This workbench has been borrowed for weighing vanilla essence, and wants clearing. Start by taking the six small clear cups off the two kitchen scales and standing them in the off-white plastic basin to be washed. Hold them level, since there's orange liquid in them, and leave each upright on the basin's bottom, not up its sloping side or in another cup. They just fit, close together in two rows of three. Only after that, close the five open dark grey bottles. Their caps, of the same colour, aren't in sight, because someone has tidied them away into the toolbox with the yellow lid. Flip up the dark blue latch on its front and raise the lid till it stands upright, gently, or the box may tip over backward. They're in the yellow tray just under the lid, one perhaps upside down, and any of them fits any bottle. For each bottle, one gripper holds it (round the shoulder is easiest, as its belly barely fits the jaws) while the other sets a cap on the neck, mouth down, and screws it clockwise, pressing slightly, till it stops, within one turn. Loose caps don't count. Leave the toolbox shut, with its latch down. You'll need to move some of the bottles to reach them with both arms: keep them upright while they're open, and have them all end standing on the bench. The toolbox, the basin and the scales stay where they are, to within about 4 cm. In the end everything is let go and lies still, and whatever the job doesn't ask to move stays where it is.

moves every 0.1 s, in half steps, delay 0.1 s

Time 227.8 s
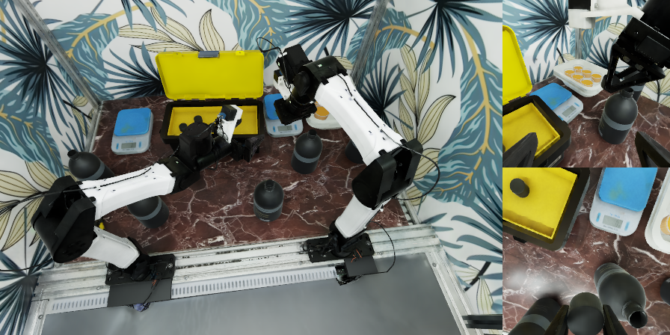C559 R525653383486593535593500538029 L498648374573515566568490427090

R570510475508514503500 L597472511523526479500
R565512498508514503500 L593484510523528479500
R559512526508512503500 L591492510523528477500
R552514547508512501500 L588498509525528479500
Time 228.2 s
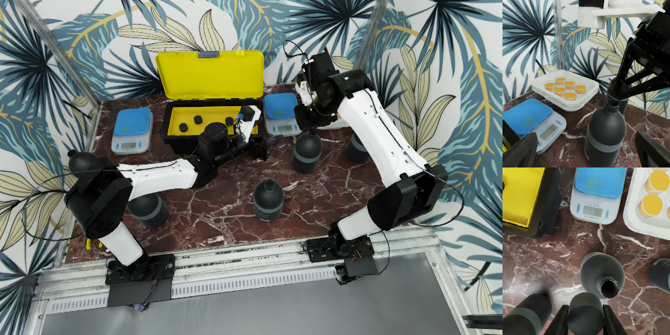C559 R540651379489590541596499526029 L514651377582504556557490418090

R529520538 L584508505525528479500
R507522523 L578512502525528479500
R494524513496494501500 L570512501523528479500
R493524509496496501500 L553502499518522482500
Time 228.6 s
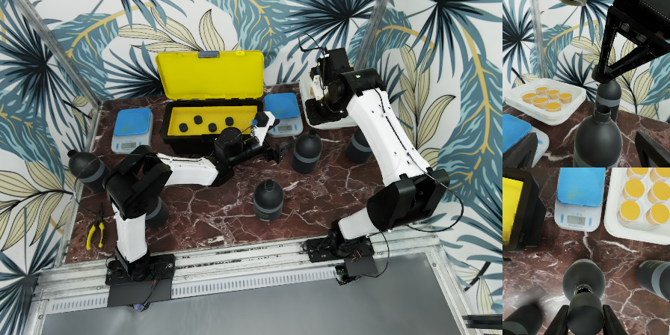C559 R544651383491589545597499523029 L525659378589494546545492411090

R493522507496496501500 L543498498518518484500
R496514503 L539494497516516486500
R498504502 L538500499514516488500
L534512498509514491500
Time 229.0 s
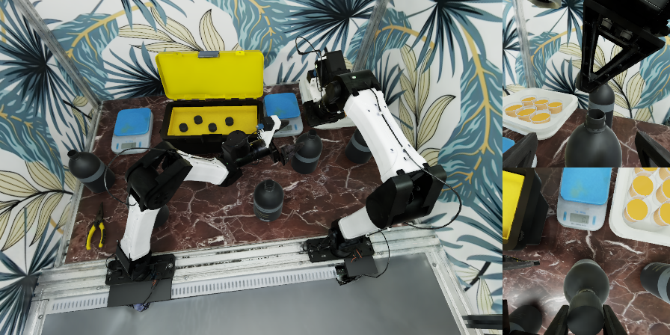C559 R543654384489590543597500525029 L531660379591486538538496408090

L529514498507512493500
L527512497507510495500
L524508499507508495500
L524508499505508495500
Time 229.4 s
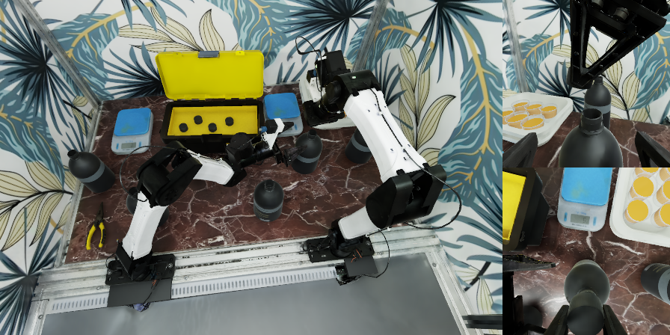C559 R543654384489590543597500525029 L533663379592484534535497406090

L522512499505508495500
L522516501503508496500
L518512500502506498500
L514508500
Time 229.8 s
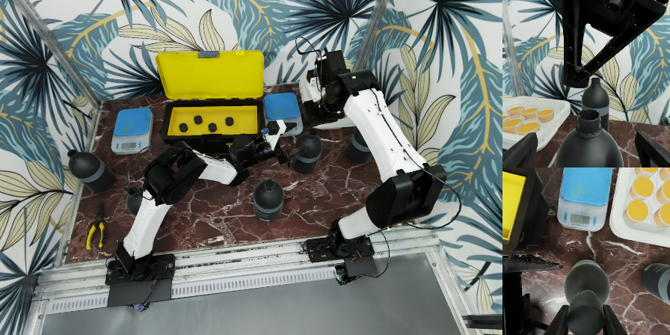C559 R543654384489590543597500525029 L535664379593481532532499405090

L510504499
L510502499
L510504499
L510504499
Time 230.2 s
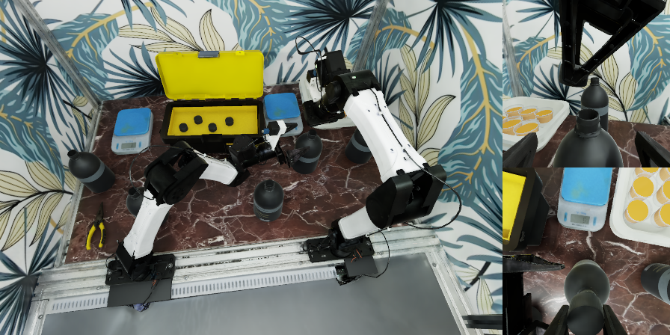C559 R543654384489590543597500525029 L536664379593480531531499405090

L508506501
L506508501
L502506500
hold
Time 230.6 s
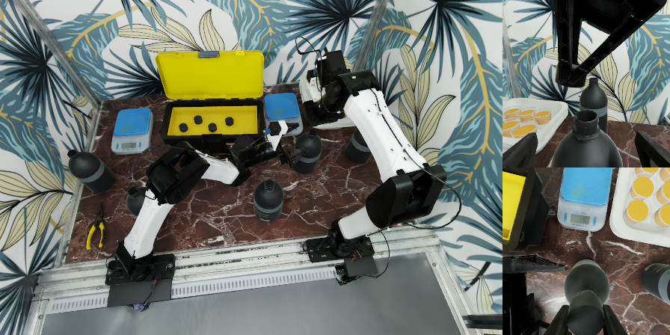C559 R543654384489590543597500525029 L537665379593480530531500405090

hold
hold
L515520506
L527536510
L533546510
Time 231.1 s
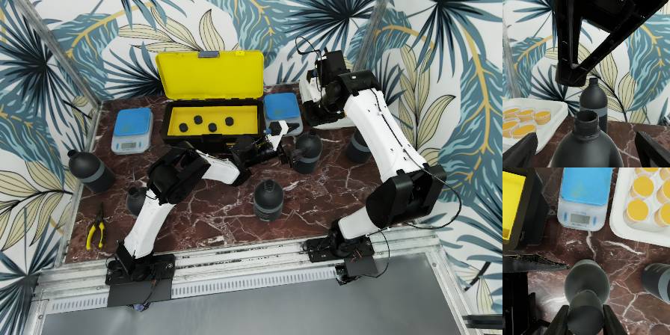C559 R543654384489590543597500525029 L539666379593479529530500405090

L521540507
L515528506
L513514510
L513512512
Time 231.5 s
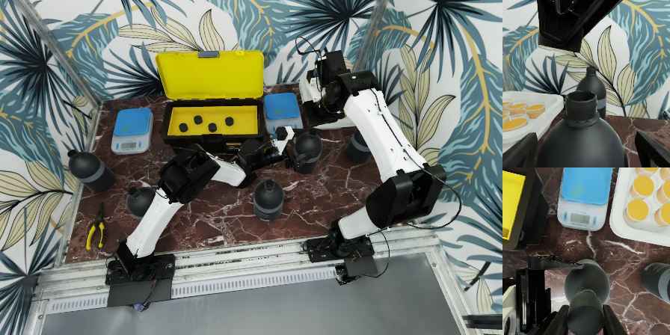C559 R543654384489590543597500525029 L542673380594481528529499404090

L511518509
L509518509
L509516509
L509514509
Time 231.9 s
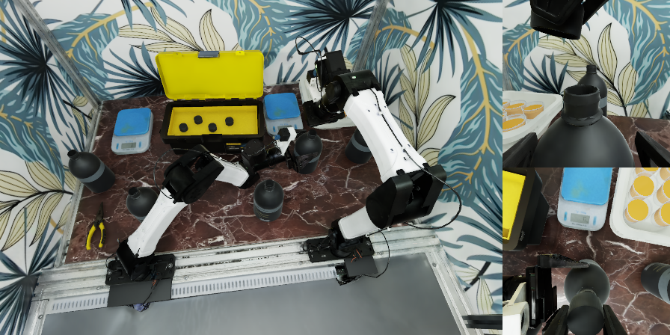C559 R543654384489590543597500525029 L545675381594481528528499404090

L509516507
L507516505
L504512503
L502510500
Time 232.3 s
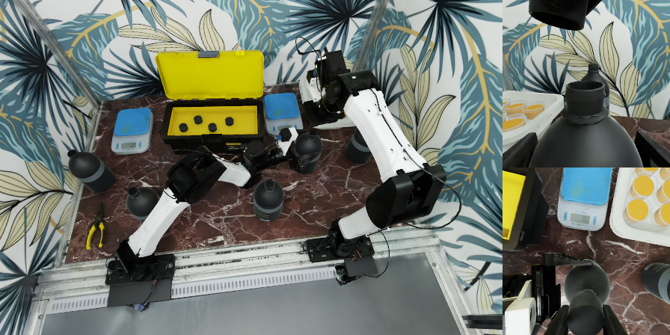C559 R543654384489590543597500525029 L546676381594480529529499404090

L502508500
L502508500
L502508500
L502508500
L502508500
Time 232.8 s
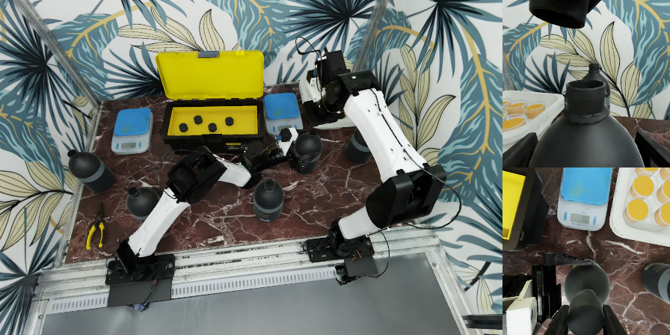C559 R543654384489590543597500525029 L546676382593480529530499405090

L500508500
L500508500
L500506500
L500506500
L500508500
L500506500
L500506500
L500506500
L500506500
R506504489490500497506 L500506500498500500495
R509508477484502496500 L500506500498500500495
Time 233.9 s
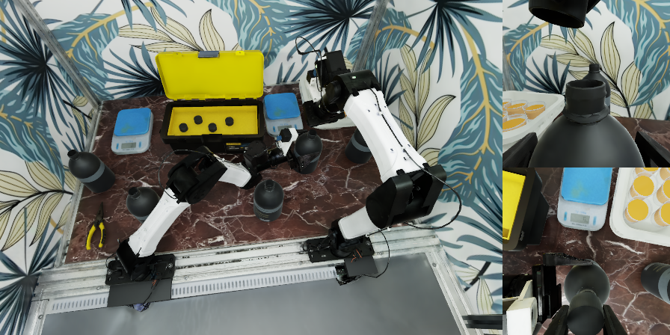C559 R543654383489590542597500525029 L546676382593479529530499405090

R510510471480502495500 L500506500498500500495
R507512475482500496500 L500506500498500500506
R507512477484500496500 L500506500
R507510479484500496500 L500506500
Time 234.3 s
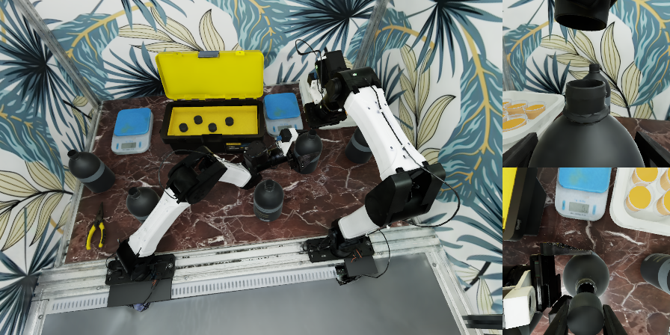C559 R545654380491593536597500525029 L546676382593479530530500405089

R507510479484500496500 L500506500
R507508479484500496500 L500506500
R507510479484500496500 L500506500
R505508478486502496500 L500504500
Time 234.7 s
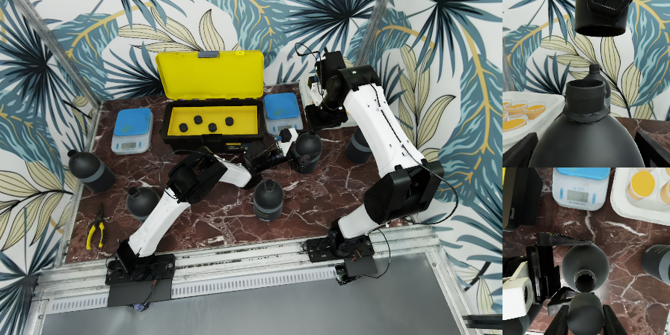C559 R546655377493595530597500524029 L546676382593479530530500405089

R504508484490500497500 L500506500
R501506490494500499500 L500504500
R501504494 L502506498
R501504496 L500504500
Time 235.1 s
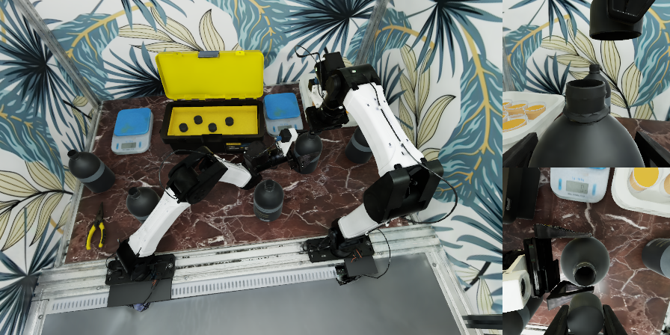C559 R546656376494596527597500524029 L546676382593479530530499405089

R501504496 L500504500
R501504496 L500504500
R501502496 L500504500
R500502498 L500504500
R500502498 L500504500
L500504500
L500504500
